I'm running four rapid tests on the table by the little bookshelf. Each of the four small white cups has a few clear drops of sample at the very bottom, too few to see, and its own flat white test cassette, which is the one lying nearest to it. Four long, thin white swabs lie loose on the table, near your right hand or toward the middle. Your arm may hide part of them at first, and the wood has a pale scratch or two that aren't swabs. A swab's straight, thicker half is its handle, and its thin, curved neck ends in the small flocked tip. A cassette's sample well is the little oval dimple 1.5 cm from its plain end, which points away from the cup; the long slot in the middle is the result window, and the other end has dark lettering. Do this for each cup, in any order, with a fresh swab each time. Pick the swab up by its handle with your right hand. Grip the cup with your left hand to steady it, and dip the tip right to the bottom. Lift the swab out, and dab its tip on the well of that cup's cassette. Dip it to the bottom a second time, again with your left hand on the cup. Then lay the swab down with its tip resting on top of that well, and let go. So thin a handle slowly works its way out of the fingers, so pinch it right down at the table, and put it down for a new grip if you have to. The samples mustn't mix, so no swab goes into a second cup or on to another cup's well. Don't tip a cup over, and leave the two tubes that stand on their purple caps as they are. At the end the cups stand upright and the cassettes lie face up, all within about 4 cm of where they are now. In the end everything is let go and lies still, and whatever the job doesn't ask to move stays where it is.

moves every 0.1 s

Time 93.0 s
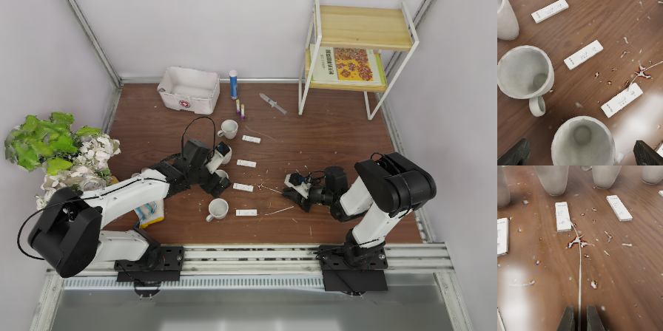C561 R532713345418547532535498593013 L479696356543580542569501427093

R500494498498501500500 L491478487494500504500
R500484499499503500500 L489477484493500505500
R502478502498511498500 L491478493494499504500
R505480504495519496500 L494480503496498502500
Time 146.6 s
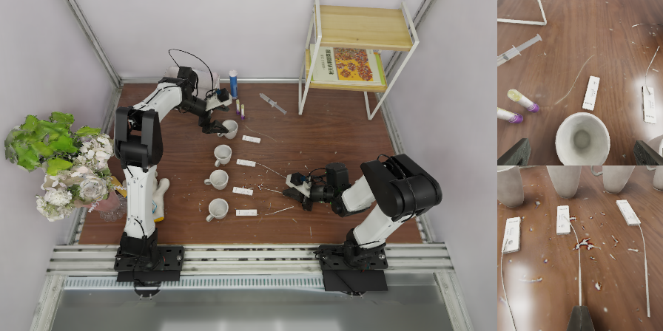C561 R532712344415546525527498596001 L485692407578563500499501400093

R500504496
R500502498
hold
hold
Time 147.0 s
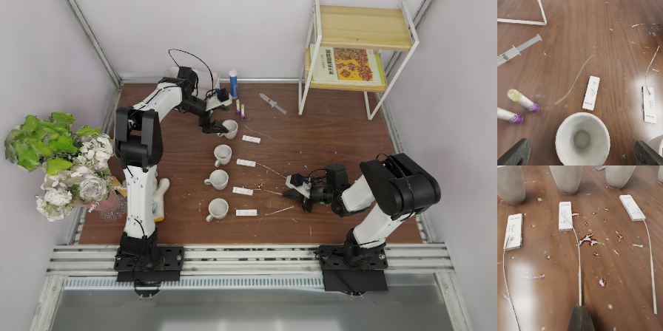C561 R532713343415547524527500596001 L485692407578563500499501400093

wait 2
R500500500
R499501500
R499502499499500500500
R499502500
hold
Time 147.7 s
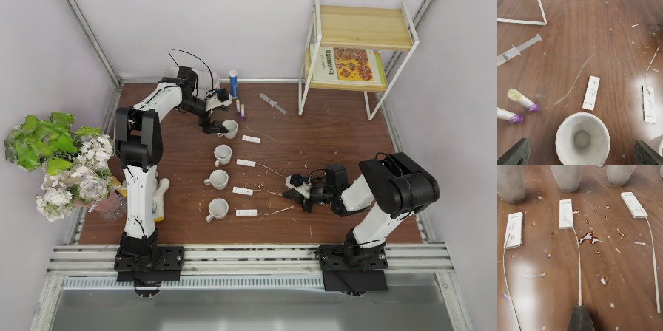C561 R532714343415548523527501596001 L485692407578563500499501400093

hold
R499499501501500500513
R499500501501500500513
R499500501501500500510
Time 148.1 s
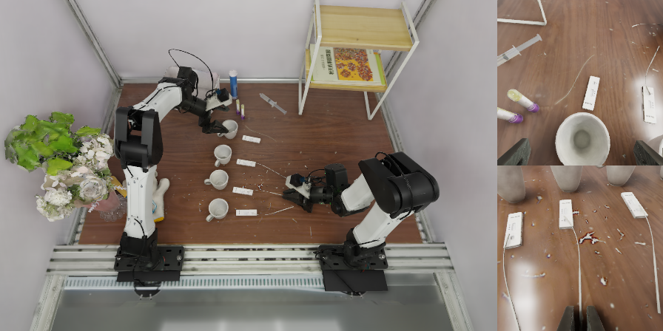C561 R532714343415548523527501596013 L485692407578563500499501400093

hold
R499490501500502500500
R499482501500504500500
R501475505499513499500
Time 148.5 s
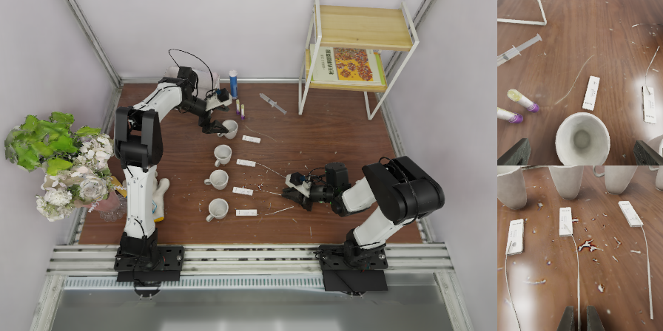C561 R531709344415545526528497596013 L485692407578563500499501400093

R504477508497521497500
R508487509493528495500
R513494511491532495500
R515499512490535495500
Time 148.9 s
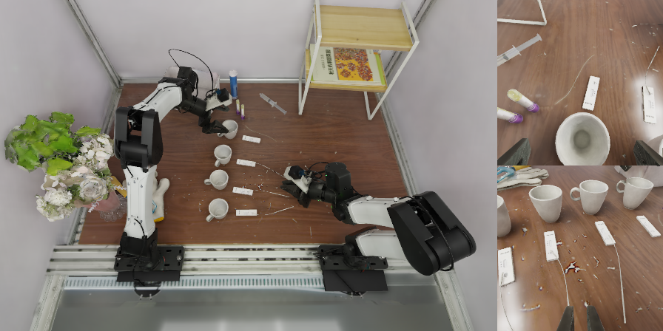C561 R530699346422545543545494589013 L485692407578563500499501400093

R517500512491536496500
R520502511492537496500
R525503511493538496500
R530506509494539497500
